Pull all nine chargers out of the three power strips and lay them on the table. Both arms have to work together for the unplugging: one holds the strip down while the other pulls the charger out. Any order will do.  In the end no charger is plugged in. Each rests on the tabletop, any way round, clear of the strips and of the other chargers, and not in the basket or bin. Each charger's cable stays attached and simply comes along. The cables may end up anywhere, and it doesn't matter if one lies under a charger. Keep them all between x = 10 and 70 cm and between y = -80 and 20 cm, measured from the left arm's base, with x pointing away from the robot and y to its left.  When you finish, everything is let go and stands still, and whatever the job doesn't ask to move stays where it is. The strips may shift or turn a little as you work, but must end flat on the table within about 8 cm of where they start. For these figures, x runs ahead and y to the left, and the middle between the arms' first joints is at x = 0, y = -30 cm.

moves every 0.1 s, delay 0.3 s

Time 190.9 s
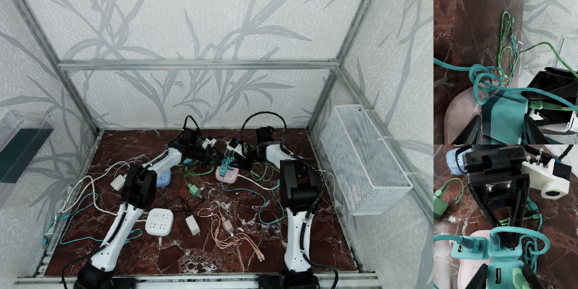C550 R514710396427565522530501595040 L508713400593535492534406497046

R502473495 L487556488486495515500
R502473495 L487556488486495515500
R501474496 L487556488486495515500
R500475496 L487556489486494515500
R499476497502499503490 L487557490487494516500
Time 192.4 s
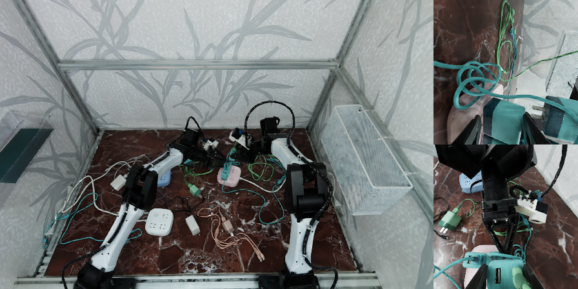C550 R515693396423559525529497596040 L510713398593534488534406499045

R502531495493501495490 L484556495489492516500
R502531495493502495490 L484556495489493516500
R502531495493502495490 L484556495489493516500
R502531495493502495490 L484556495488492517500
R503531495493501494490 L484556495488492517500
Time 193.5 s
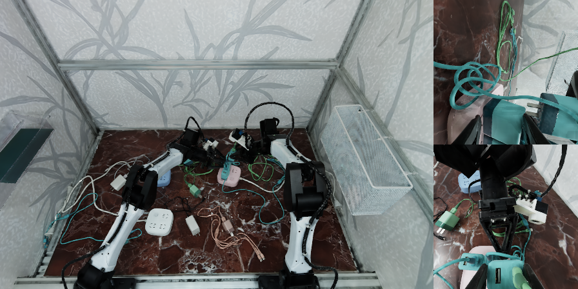C550 R514696397423559524529498596040 L510713398593534488534406499045

R558524492480517474490 L484556495489493516500
R548515495486514480490 L484556495488492517500
R552516495486514480490 L484556495488492517500
R553519492485515479490 L484557495488492517500
R545515494487512482490 L484557495488492517500
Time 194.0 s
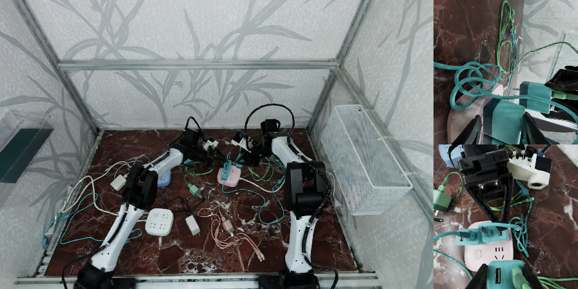C550 R526703395442578522542506591040 L510713398593534488534406499045

R547515494487513481490 L484556495489492517500
R552517493486514480490 L484556495488492517500
R545514494488512482490 L484557495488492517500
R549517492486513481490 L487547496490494514500
R552519491485514479490 L489537497492495511500
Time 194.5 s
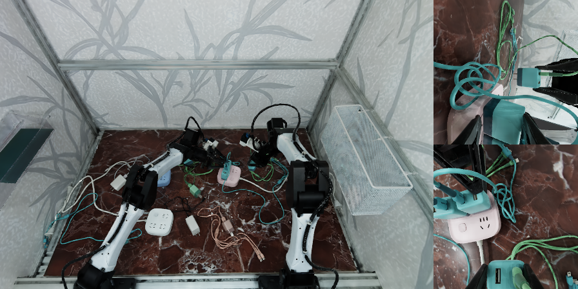C550 R537707394457588519552507585040 L510713398593534488534406499045

R544515492487512482490 L489536497492495511500
R548518490486513481490 L492527498494496509500
R549519489486513480490 L494519499495497506500
R544516490487512482490 L495517499496497506500
R540518489488511484490 L496511499497498504500
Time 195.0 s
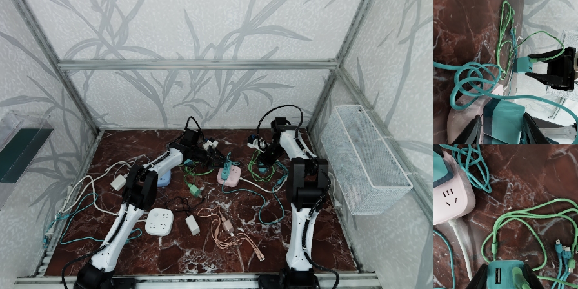C550 R551714394476596512564507577040 L510713398593534488534406499045

R536517488490509486490 L497506500498499503500
R533515489491508487490 L499502500499499502500
R532514490492507488490 L499499501499499501500
R530515490492506489490 L499499501
R528517489492505491490 L499496501
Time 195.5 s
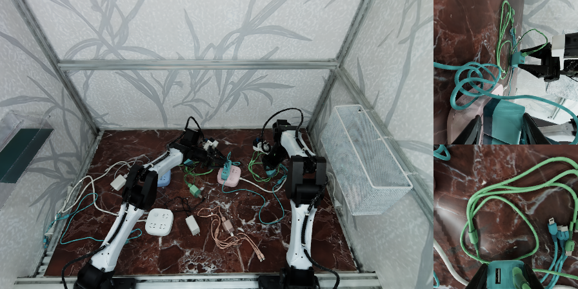C550 R559719394489599506571504570040 L510713398593534488534406499045

R527520488492504492490 L498494501
R526523488492504492490 L497493501
R526523488492504492490 L497493501
R526523488492504492525 L496490501
R525523488492504492525 L495487502
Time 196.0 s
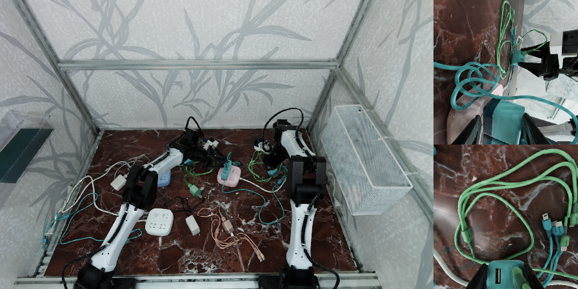C550 R560719395491599506572502569040 L510713398593534488534406499045

R524521487492504493519 L495486502
R517510488494502494500 L495486502
R507497494498500496500 L495487502
R502493497 L496487502
R500493497 L496487502
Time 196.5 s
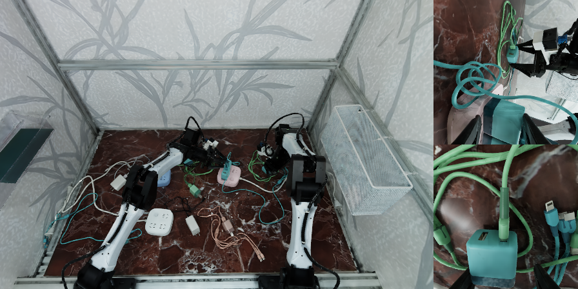C550 R567727392496600500575503566064 L509713398593535488535406501045

R499493498 L496487502
R498493499 L496487502
R498493500 L497487502
R498493501 L497488502
R498493502 L498488502
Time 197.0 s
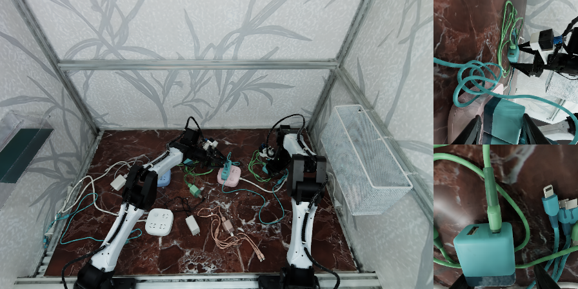C550 R568727392499600498575502566064 L509713398593535488536407502046

R498494502 L499488501503500499500
R498495502 L500488501503501498500
R498497502 L502488500503501498500
R498499501 L504488499503501498500
R498501500 L505488499503501498500
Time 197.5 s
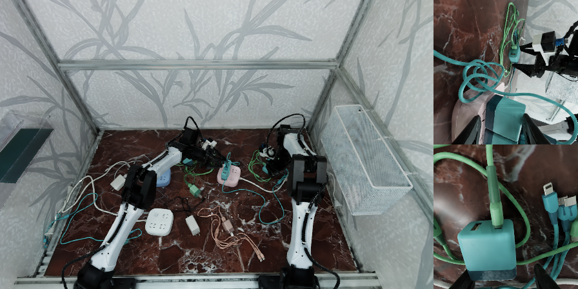C550 R568726391499600499575501566064 L507713398593536489537407503046

R498501500 L505490498503502498500
R498501500 L504495499502501498500
R498501500 L503500499
L502501500
hold
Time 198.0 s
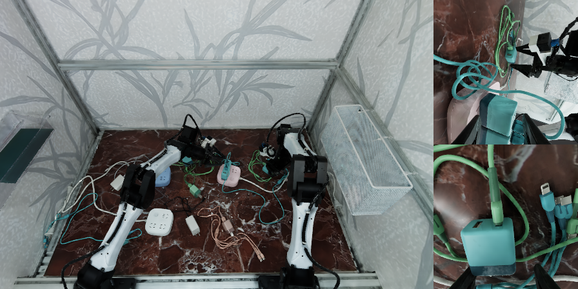C550 R568725391499600499575501566064 L507710399593536490536407501046

hold
hold
L501500498
L501500498
L501501498
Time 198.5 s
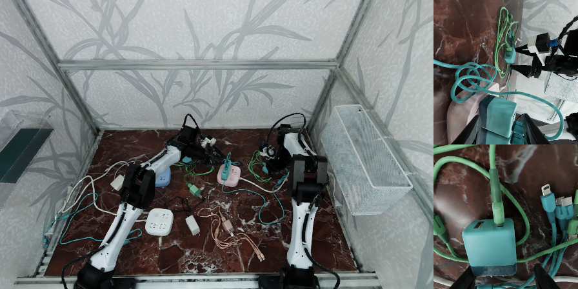C550 R568725391498600499575502566064 L507710399593535490535406499046

L501501498
R500495500498503502500 L498500498503499503500
R500488500497505505500 L494499499508498506500
R497474497495508509500 L487496500513496510500
R495465493493511511500 L482490504520494513500
